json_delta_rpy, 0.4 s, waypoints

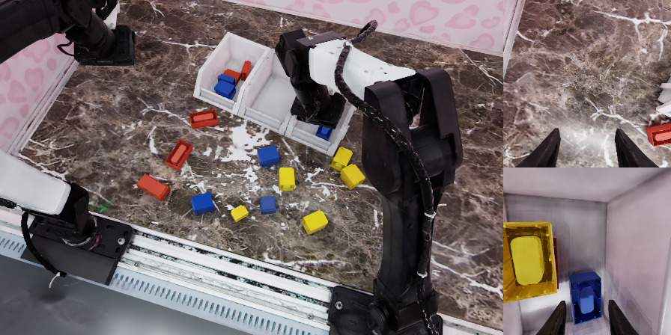R 375 -119 47, 20 -33 -92, -19 -94 29, 40. L 336 334 151, 38 12 -92, 29 -96 0, 51. Camera -93 -75 714, 42 11 -90, 27 -96 1

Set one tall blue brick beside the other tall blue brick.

{"right": {"position": {"x": -1.7, "y": -0.5, "z": 25.7}, "rotation": {"roll": -0.1, "pitch": 0.1, "yaw": 0.0}, "grip": 0.43}, "left": {"position": {"x": -0.2, "y": 0.0, "z": -0.1}, "rotation": {"roll": -0.1, "pitch": 0.0, "yaw": 0.0}}}
